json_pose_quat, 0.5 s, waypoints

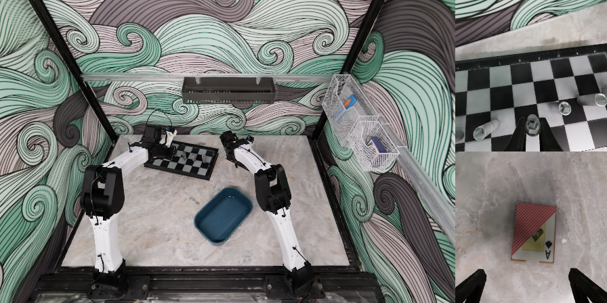R 528 -154 66, 45 -33 -83, -56 -83 2, 91. L 554 190 110, 61 -29 -74, -39 -92 4, 14. Camera -131 -64 909, 65 -1 -76, 0 -100 1
{"right": {"position": [0.528, -0.154, 0.066], "rotation": [0.096, 0.916, -0.275, 0.275], "gripper": 0.091}, "left": {"position": [0.554, 0.190, 0.110], "rotation": [0.088, 0.915, -0.178, 0.350], "gripper": 0.014}}

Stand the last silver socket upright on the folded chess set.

{"right": {"position": [0.542, -0.167, 0.067], "rotation": [0.105, 0.899, -0.304, 0.298], "gripper": 0.092}, "left": {"position": [0.558, 0.197, 0.102], "rotation": [0.072, 0.912, -0.180, 0.363], "gripper": 0.000}}
